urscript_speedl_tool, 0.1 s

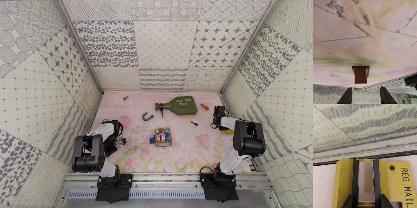R 526 825 481, 70 67 26, 0 36 -93, 34. L -324 837 274, -41 86 -31, 56 -3 -83, 37. Camera 882, 0 77 63, 100 0 0

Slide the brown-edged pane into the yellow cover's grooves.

speedl(in_tool([0.000, 0.000, 0.000, 0.00, 0.00, 0.00]), a=5) # right
rq_move(255) # right
speedl(in_tool([-0.001, 0.001, 0.035, 0.00, 0.00, 0.00]), a=5) # left
rq_move(151) # left
